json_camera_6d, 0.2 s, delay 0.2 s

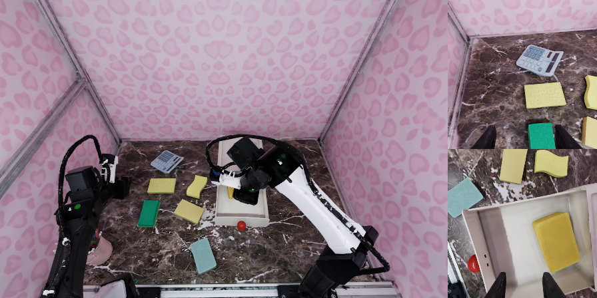R 49 139 676, -27 44 86, 23 -84 50, 35. L -370 109 770, 6 -23 97, 100 6 -4, 54. Camera 896, 0 -65 -76
{"right": {"position": [0.049, 0.139, 0.676], "rotation": [-0.936, -0.328, -0.124, 0.227, -0.836, 0.500], "gripper": 0.035}, "left": {"position": [-0.370, 0.109, 0.770], "rotation": [0.047, -0.970, -0.237, 0.997, 0.059, -0.044], "gripper": 0.054}}

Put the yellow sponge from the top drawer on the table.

{"right": {"position": [0.070, 0.134, 0.721], "rotation": [-0.961, -0.170, -0.220, 0.034, -0.858, 0.513], "gripper": 0.034}, "left": {"position": [-0.370, 0.109, 0.770], "rotation": [0.047, -0.970, -0.237, 0.997, 0.059, -0.044], "gripper": 0.055}}
